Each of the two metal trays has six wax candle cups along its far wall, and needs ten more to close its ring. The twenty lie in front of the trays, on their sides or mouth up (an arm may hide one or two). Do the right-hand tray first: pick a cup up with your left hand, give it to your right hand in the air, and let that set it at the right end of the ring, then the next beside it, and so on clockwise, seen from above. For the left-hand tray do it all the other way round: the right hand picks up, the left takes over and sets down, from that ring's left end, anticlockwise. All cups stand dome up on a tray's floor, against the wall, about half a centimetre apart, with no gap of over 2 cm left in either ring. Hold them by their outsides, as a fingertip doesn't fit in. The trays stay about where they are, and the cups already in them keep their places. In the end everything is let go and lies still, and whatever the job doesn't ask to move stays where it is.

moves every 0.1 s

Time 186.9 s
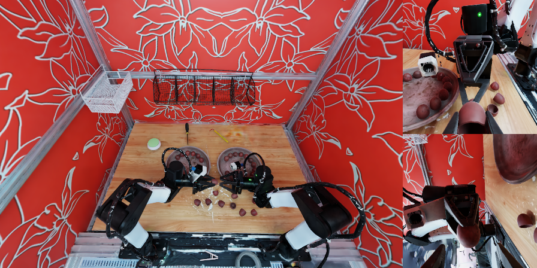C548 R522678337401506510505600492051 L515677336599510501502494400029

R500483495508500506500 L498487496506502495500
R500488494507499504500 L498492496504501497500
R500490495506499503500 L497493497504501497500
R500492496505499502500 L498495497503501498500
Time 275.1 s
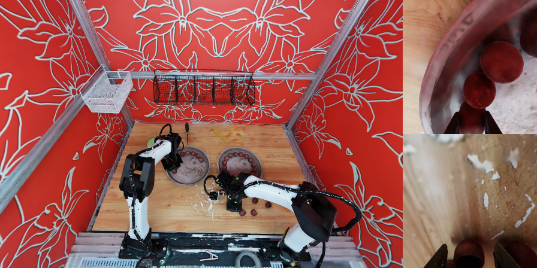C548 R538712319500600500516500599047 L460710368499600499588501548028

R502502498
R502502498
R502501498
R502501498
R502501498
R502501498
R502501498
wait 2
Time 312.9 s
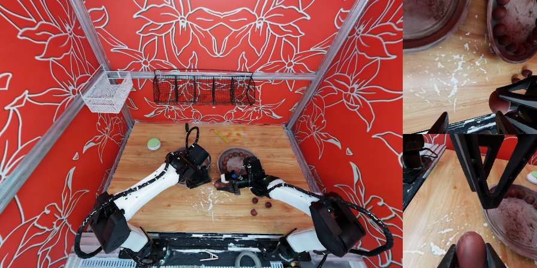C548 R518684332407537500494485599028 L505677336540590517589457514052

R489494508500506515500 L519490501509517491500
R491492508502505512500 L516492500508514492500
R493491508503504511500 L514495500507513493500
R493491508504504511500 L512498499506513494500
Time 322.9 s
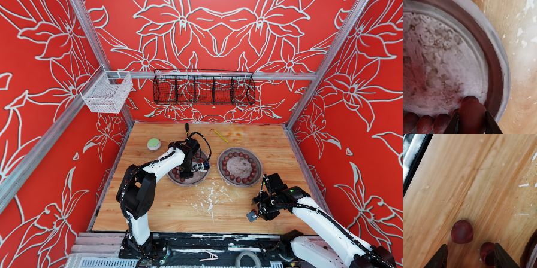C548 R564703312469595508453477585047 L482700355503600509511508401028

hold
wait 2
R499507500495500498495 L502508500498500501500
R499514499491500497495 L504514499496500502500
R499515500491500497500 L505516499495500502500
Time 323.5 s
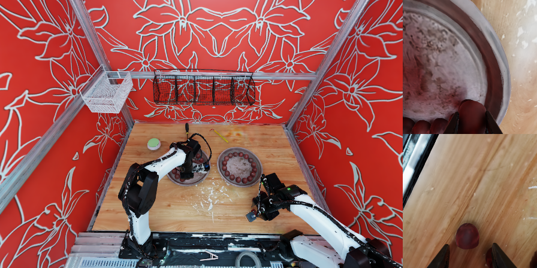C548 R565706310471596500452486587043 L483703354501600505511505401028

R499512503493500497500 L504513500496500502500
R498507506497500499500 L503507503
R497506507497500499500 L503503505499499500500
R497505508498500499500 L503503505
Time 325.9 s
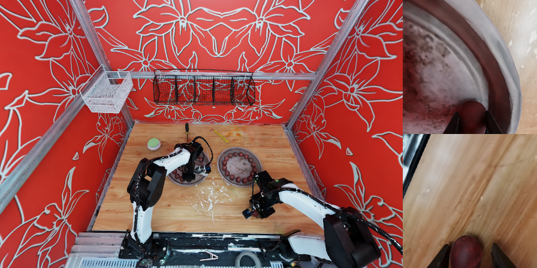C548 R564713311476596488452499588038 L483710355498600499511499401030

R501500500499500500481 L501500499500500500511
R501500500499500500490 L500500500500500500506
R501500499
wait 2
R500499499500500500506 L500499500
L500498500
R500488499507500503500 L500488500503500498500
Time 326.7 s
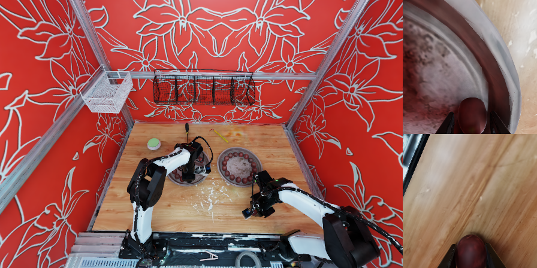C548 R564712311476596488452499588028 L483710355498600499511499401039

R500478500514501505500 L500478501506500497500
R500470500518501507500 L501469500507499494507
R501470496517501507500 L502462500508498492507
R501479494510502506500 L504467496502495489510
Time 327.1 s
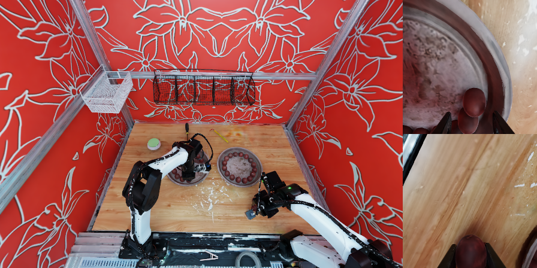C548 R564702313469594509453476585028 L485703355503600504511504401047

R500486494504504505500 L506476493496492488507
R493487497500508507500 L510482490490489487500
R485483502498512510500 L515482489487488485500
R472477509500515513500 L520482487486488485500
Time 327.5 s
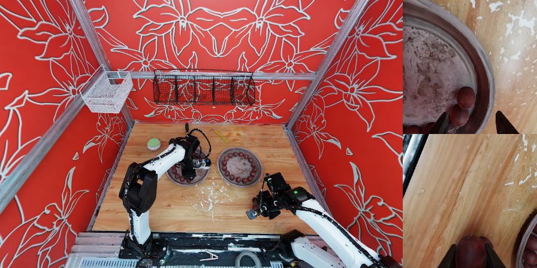C548 R563698313465593513461473588028 L487697353515599498521494402052

R462472515501517515500 L521486484484488485500
R464476516501515514500 L517491485486490488500
R462477521501517514500 L516492485486491489500
R459479523501517515500 L517490486486491489500
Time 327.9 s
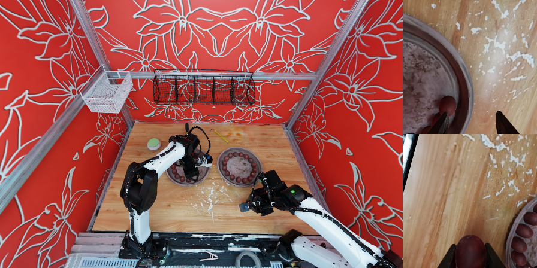C548 R553692315459590516475472593028 L493693349527595487528479406052

R457479524502516514500 L517489488487491489500
R456478527504518515500 L517489488487490489500
R455478530505520515500 L518489487486490488500
R459479529505518515500 L516490489487491489500
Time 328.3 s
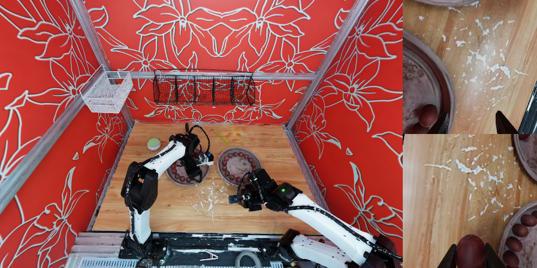C548 R541689319453586521490471595028 L497690346538590479533465412052

R457479531505520516500 L518489490486490487500
R455479532506521517500 L518488490485489486500
R461480527506518515500 L515490492488491489500
R463481528506519517500 L514491492487490488500
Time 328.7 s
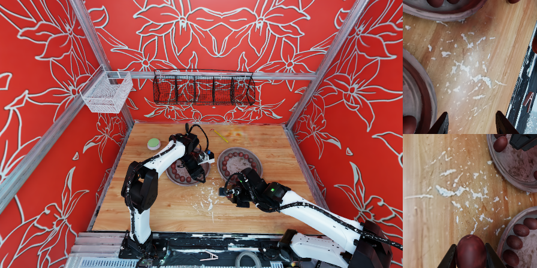C548 R531688324450582529507471595028 L502687344549583473537452421052

R463481529506521519500 L515493490485489487500
R469482525506517516500 L511496492487492489500
R471486522506518517500 L511497493487491488500
R473489522506519518500 L512496494487490486500
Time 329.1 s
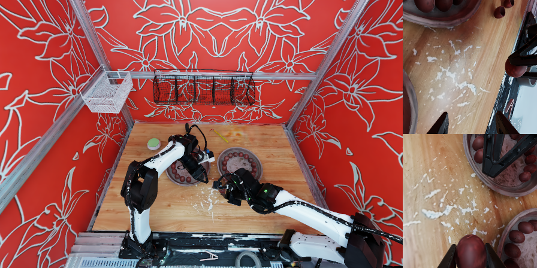C548 R523687329447576538525471592028 L505686342559574467539439431052

R477490518506516516500 L509499495489492488500
R481497516505516516500 L509498496489491488500
R484498515505516516500 L510496498490491487500
R485499514505516516500 L509497497490492487500
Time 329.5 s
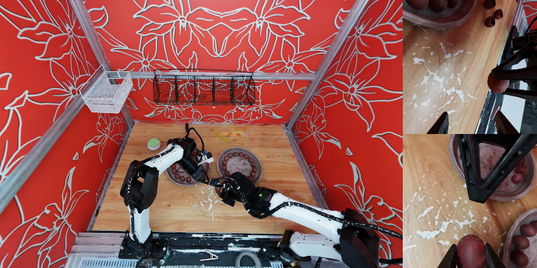C548 R520689331446571545538473588028 L506687340567565465539428442052

R486498513505514514500 L508496498493493489500
R488495512506512513500 L507495500495494490500
R489494511506510512500 L506495500496495491500
R490496510506509512500 L505495500497496491500
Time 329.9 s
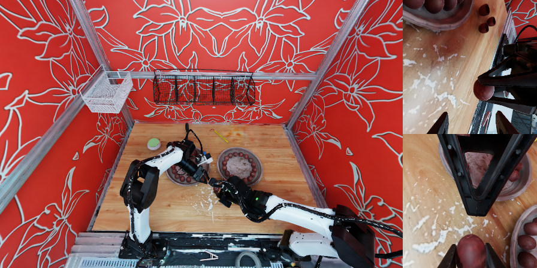C548 R517692332446567552550476583028 L508687339574557464537421451052

R491497509505508511500 L505495500497496492500
R492496508505507510500 L503495499499497493500
R492492507505505509500 L502495500500498494500
R493489507505504508500 L501495500501498495500
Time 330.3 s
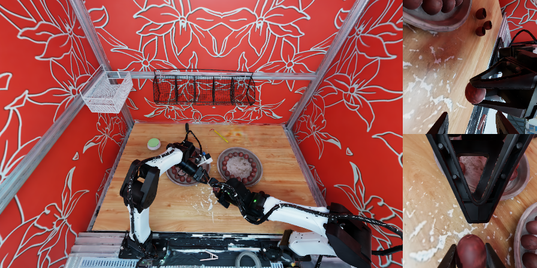C548 R517693333446564555554477581028 L509688339577553464535418455052

R494490506505503507500 L501494500502499496500
R495491505504502506500 L500494500502499496500
R495492504504502505500 L500493500502500497500
R495493504504501505500 L500493500502500497500
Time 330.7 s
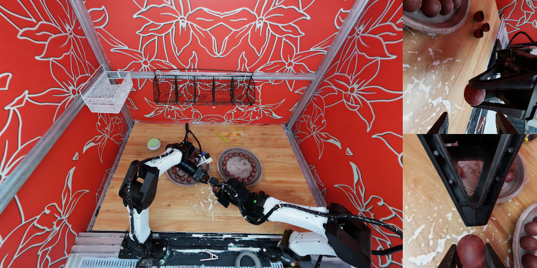C548 R516693334446562556556477579028 L509687339578551465534417455052

R496493503503501504500 L500496500
R497495503502500503500
R498496502
R499498500
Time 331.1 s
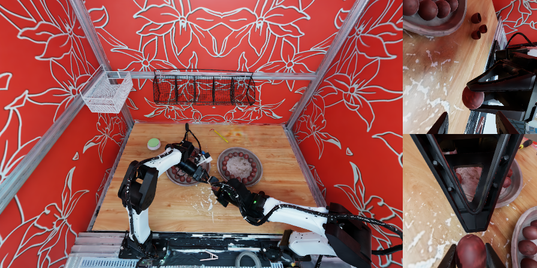C548 R515691334444559558557477579028 L509686339579550465533417455052

hold
hold
hold
L505503496500502501500
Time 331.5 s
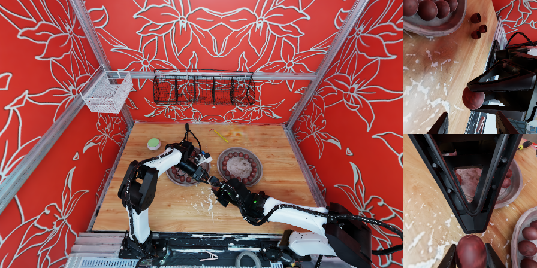C548 R515691335444559558557477579028 L509686339579550465532417454052

L510505494499504501500
L512506494499504501500
L513508494499504501500
L512510496498504502500
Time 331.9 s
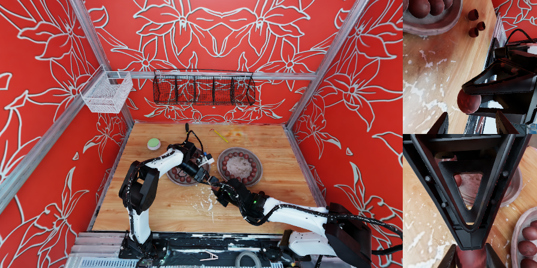C548 R515691335444559558557477579028 L511686337578550463531417453052

L511511498498503502500
L510511499497503502500
L510510499498503502490
L511510499498503502490
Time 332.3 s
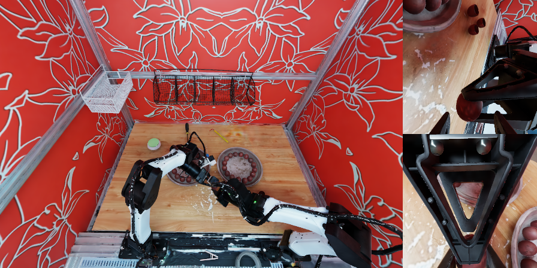C548 R515691334444559558557477579028 L513688336577550460530417453046

L510509499498503502494
L508508501
L506506502
L504505502
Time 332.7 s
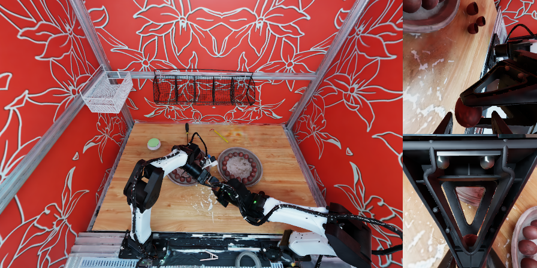C548 R515691334444559558557477579028 L515688335576550459530417453043

L504506501
L504506501
L503505500
L502504500
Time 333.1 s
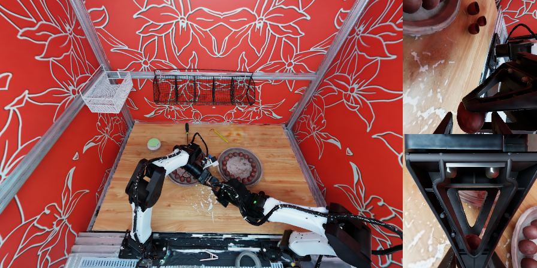C548 R515691334444559558557477579028 L516689336575550458530417453043

hold
hold
hold
L499501500500500501481
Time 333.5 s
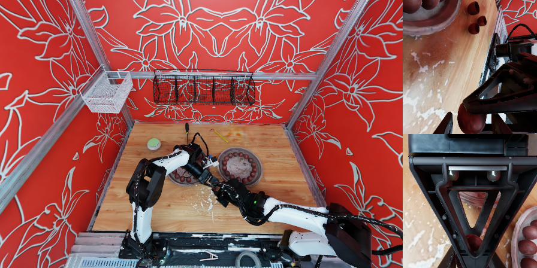C548 R515691334444559558557477579028 L516689336575550458530417454043

L499501500500500501481
L499501500500500501489
hold
hold
hold
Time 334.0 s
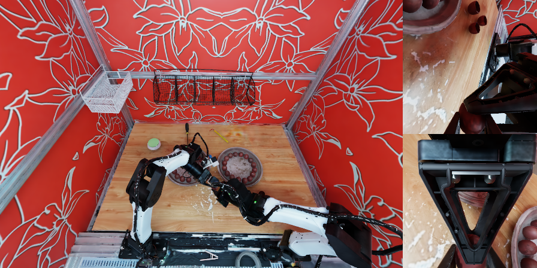C548 R515691334444559558557477579028 L516690336575551458530417454027

R500500501500500500524 L499501500500500500507
R500500501500500500524
R499500500500500500514
hold
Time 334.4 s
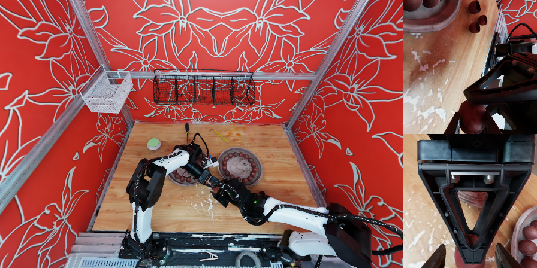C548 R515691334444559558557477579051 L516690336575551457530417454027

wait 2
R500500500
R500501500 L499500500
R505503498500501499500 L496498502501498500500
R509506495 L493495504501497500500
R512507493499500498500 L491493505502496500500
R513505493 L489490506503496500500
R510498496499499498500 L489487506506497503500
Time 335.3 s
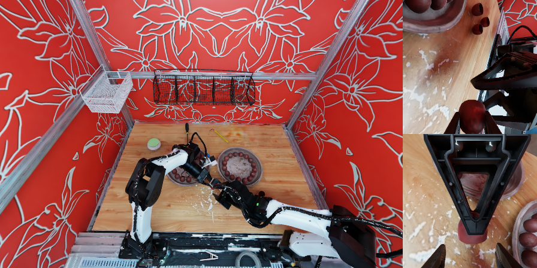C548 R518693332445560557557477579051 L514690337575552459532417454027

R508495496499499496500 L490483505509500506500
R513491497497497492500 L486483508513502511500
R518485498496494489500 L483484514516504515500
R529482498495492487496 L478489517517505516500
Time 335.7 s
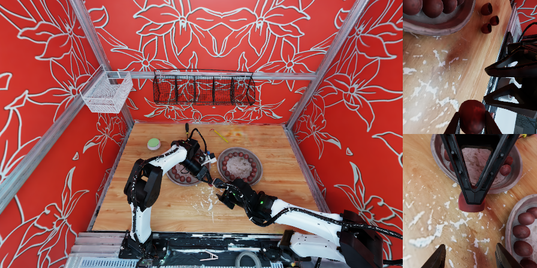C548 R523690332448565555554475580050 L511688341569563464539426445027

R538486494494490485500 L475495517516505517500
R536496490493490485500 L476500513512503515500
R538504486491489484500 L475504513511503515500
R540506485491488484500 L476506514511504515500
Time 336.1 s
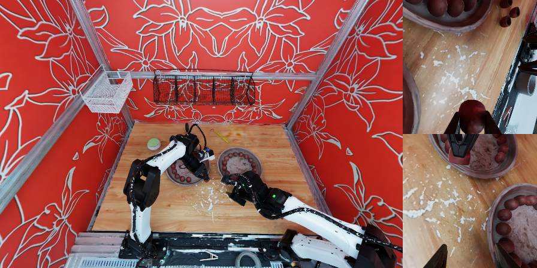C548 R535687332454574549546473585048 L505687345558576470545440434027

R539504486492489485500 L478506516511504514500
R539502486493488486500 L478508517512504514500
R539504485492487486500 L477511517511504515500
R537505487492488487500 L479511516510503514500
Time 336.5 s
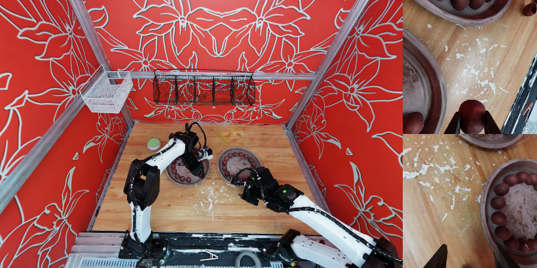C548 R548689330462583541537473589048 L500689350546586477549454426027

R537507485491487485500 L480511517512503516500
R537509485491485484500 L479512517514504517500
R527506487493487488500 L484509515512503514500
R524511487491486487500 L486509516514503515500
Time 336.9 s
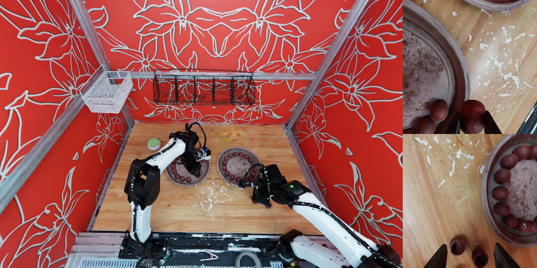C548 R560691328471590533525474593048 L494693354532593484552469421027

R521514487490486486500 L489510514515504515500
R517511491492489488500 L493508512513504512500
R515512492493490487500 L493509509513503513500
R513512494493490487500 L492508509513503513500
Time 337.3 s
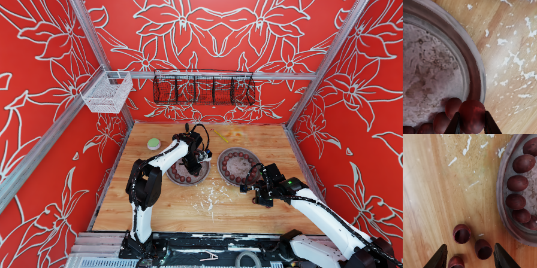C548 R564695326479595524513478597048 L493696356520598493551484416027

R512514495493491487500 L493508508513503513500
R510513496494493488500 L495504508512502510500
R507510497496494491500 L495502508511501507500
R505509497496495492500 L496500507509500506500
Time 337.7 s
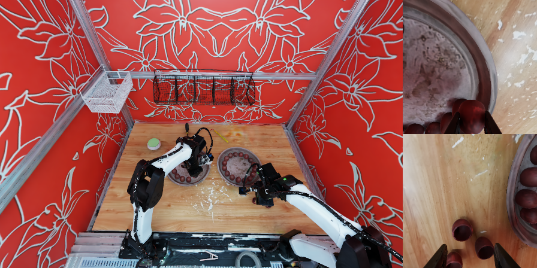C548 R567699326487597519506481598048 L492700356509600499549495413027

R504509496496496493500 L497499506509500505500
R503510496496496494500 L499497506509500504500
R503510496496496494500 L499498504508500504500
R503509496497497495500 L498496504507499502500
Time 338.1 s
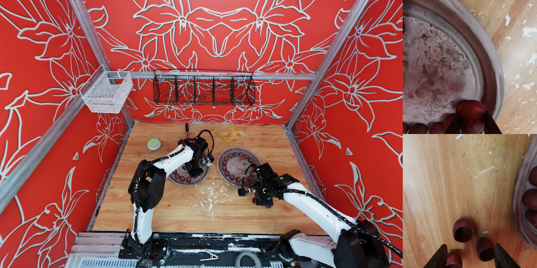C548 R567702326491598517502483599048 L491702357504600503547501412027

R502507495497497496500 L499494504506499501500
R502505495497498497500 L499493504506498500500
R502505494496498497500 L500492504505498500500
R502505493496498497500 L500492503505498499500
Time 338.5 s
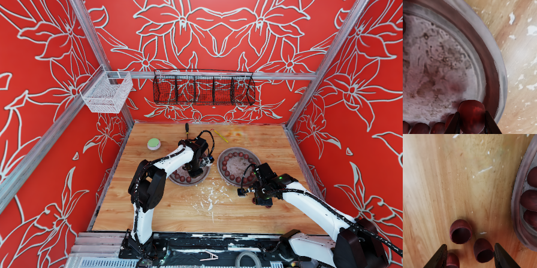C548 R567702327492598518501482598048 L491702357503600504547502412027

R502505493496498498500 L500492503505499499500
R502504494497499498500 L501492502504499499500
R503503494497499498500 L501493502503499499500
R502503494 L501496502
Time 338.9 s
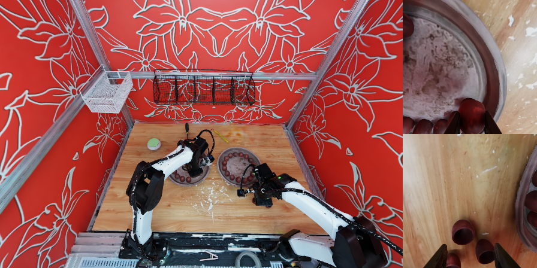C548 R567703326493598516500483599048 L491700357503600507547505412027

R502502495
R501501497
hold
hold
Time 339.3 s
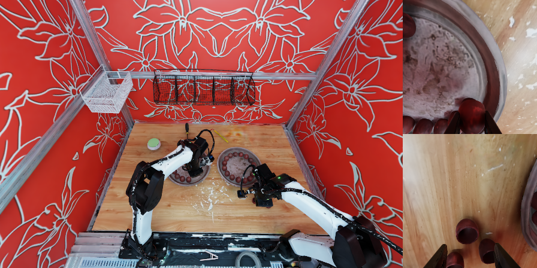C548 R568703325494599515499485599048 L491700357504600508548505412027

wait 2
R500507501497500499500 L501508501498500501500
R500512501494500497500 L502514502496500502500
R499514502493500497500 L502518502495500503500
R499511504494500498500 L502521502494500504500
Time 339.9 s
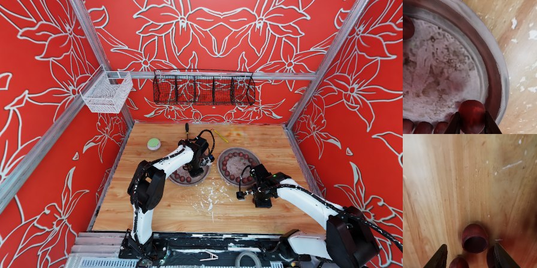C548 R569708323498600506499494600048 L491702358503600507548504412027

R497505506497500499500 L501521501494500503500
R496503508498500500500 L501518500495500503500
R496501509499501500500 L500516499496500503500
R496502509499501500500 L500515499496500503500
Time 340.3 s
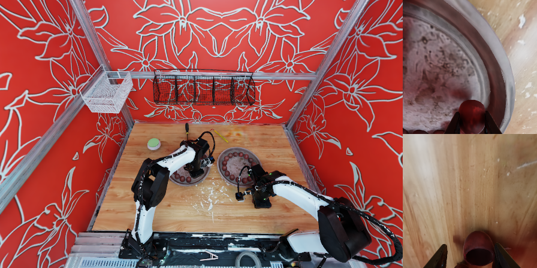C548 R569711323501600500499500600048 L491706358501600504548503412027

R496502509499501500500 L500516499496500503500
R496501509499501500500 L501516500496500503500
R496499509 L501513500496500502500
R496496509 L501510500497500502500
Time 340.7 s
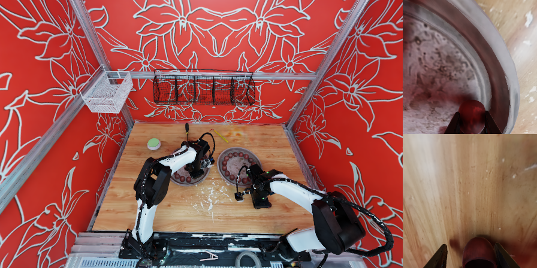C548 R569713323502600496499504600048 L491708358499600502548502412027

R496495509503501502500 L501508500
R496495509503501502500 L500507499
R496495509503501502500 L500508499
R496496508 L500508499497500501500
R497497505 L500507498
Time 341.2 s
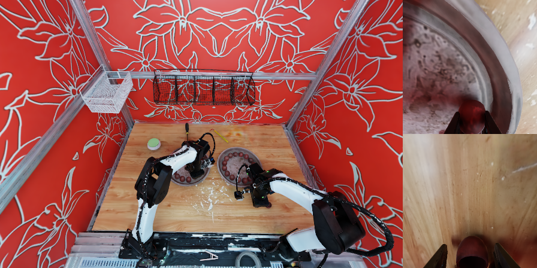C548 R568712324501600498499502600048 L492709359499600501548501412027

R499499502 L500504498
L500501498
hold
hold
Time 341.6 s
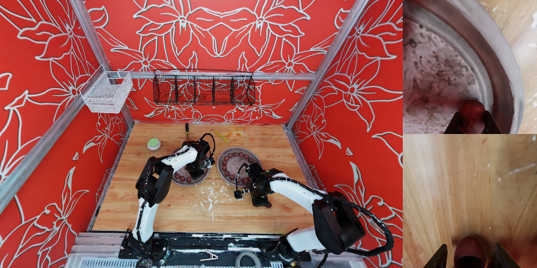C548 R568712325501600499499501600048 L491710358498600500548501412027

hold
hold
R499500500500500500476 L500500499500500500514
R499500500500500500476 L500500499500500500512
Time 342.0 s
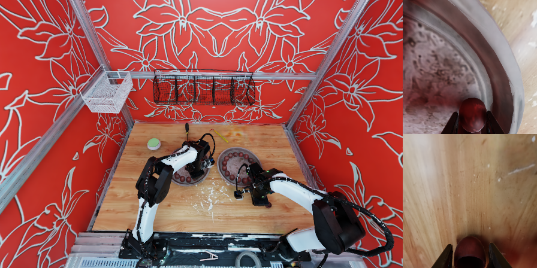C548 R568712325501600499499501600033 L491710358498600500548501412035

R500500500500500500487 L500500499500500500507
R500500500500500500495
R500500500500500500495
R500500500500500500495
R500499500500500500505 L500499500
R500498500 L500498500
R500488500506500503500 L500488500503500498500
R500478501511500505500 L500478500505500497500
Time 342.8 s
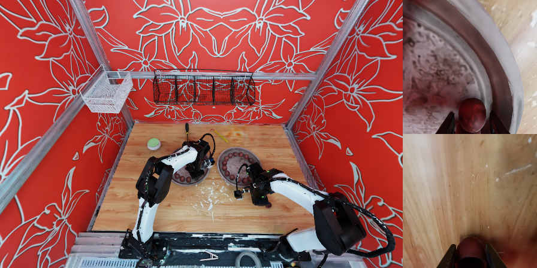C548 R567710325499600502499498600029 L491710358498600500548501412039

R499469501516500508500 L501469500507500493507
R500470497515499508500 L501462500508499490507
R501479494509498507500 L502465497505497484511
R501486494504498506500 L504473496501495480507
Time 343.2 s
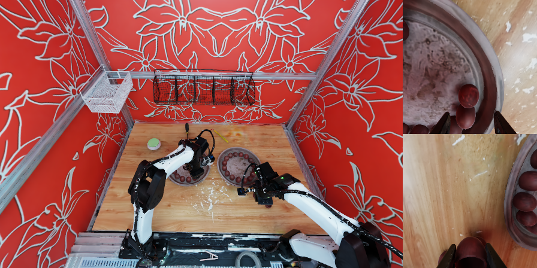C548 R566698327489597521500479598029 L492701357507600504549500413050

R496488495501496509500 L506480493498494477500
R489485496501493513500 L509481491496493475500
R478477499502491518500 L513477487496493472500
R469470502503489521500 L516472486497493471500
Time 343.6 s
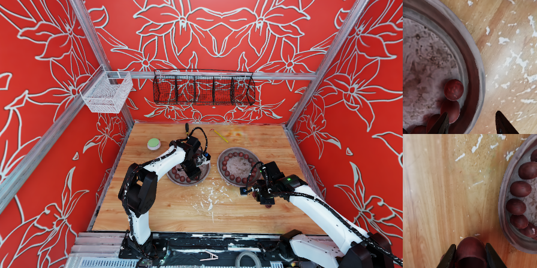C548 R564695326479595522499478598029 L492698353524597499554486417051

R461467505504489522500 L517470486497493471500
R458467506504490522500 L518470487497493471500
R466475504503492517500 L515475491498495477500
R463475505504492518500 L514476490498495477500
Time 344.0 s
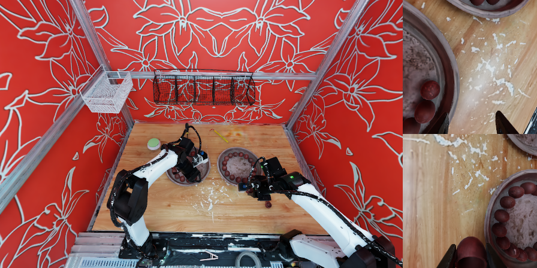C548 R554686328458588521496474597029 L495692347548588495555466423051

R460474507504492519500 L514474490499494476500
R464477507504493517500 L512476491499495479500
R461475509504493518500 L512473492499494477500
R458474510505493520500 L514472493499494475500
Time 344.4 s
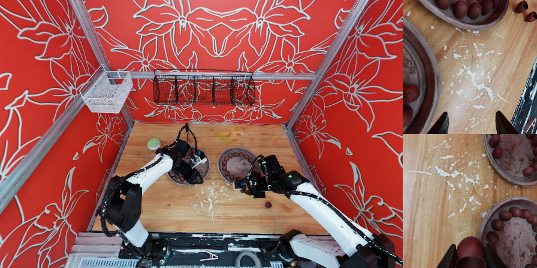C548 R546680329445581521494471596029 L498688343561579495553455428051

R465478509504494517500 L510477494500495479500
R463477510505493519500 L511475495500495478500
R460475511505493521500 L512473496500494475500
R457476510506491524500 L512473493499493472500
